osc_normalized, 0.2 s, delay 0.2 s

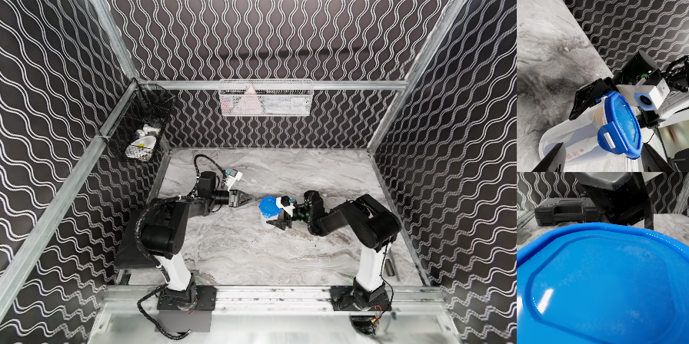R 298 7 84, 12 97 -21, 99 -12 1, 74. L 332 86 147, 6 -99 -14, -56 -15 81, 63. Camera -126 58 886, 63 0 -78, 0 -100 0

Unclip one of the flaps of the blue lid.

[0.000, 0.000, 0.000, 0.000, 0.000, 0.000, 0.30, -0.007, -0.008, 0.006, -0.037, 0.238, 0.010, -0.34]
